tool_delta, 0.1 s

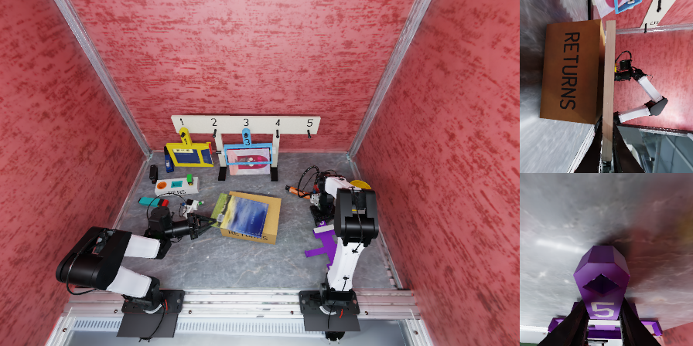R 269 864 426, 4 98 -18, 97 0 23, 34. L -178 760 376, 94 16 31, 16 -99 2, 12. Camera 881, 0 77 63, 100 0 0

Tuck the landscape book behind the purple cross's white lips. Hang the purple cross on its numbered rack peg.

R496500464500501500466 L497523495501499497488
